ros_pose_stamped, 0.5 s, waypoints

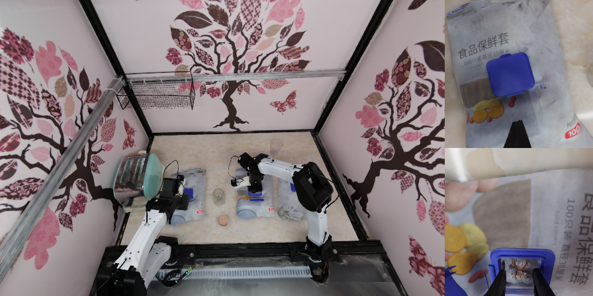R 292 -81 44, -1 -1 -100, 100 -3 -1, 27. L 222 272 102, 49 -7 -87, -15 -99 0, 0. Camera -139 61 914, 64 1 -77, -2 -100 -3
right_pose: {position: {x: 0.2920, y: -0.0806, z: 0.0439}, orientation: {x: 0.716, y: 0.698, z: -0.005, w: 0.001}}
right_gripper: {position: 0.0274}
left_pose: {position: {x: 0.2216, y: 0.2715, z: 0.1016}, orientation: {x: 0.964, y: -0.072, z: 0.254, w: 0.017}}
left_gripper: {position: 0.0000}

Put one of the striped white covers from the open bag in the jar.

right_pose: {position: {x: 0.2913, y: -0.0813, z: 0.0308}, orientation: {x: 0.712, y: 0.702, z: -0.005, w: 0.000}}
right_gripper: {position: 0.0265}
left_pose: {position: {x: 0.2215, y: 0.2715, z: 0.1015}, orientation: {x: 0.965, y: -0.071, z: 0.253, w: 0.017}}
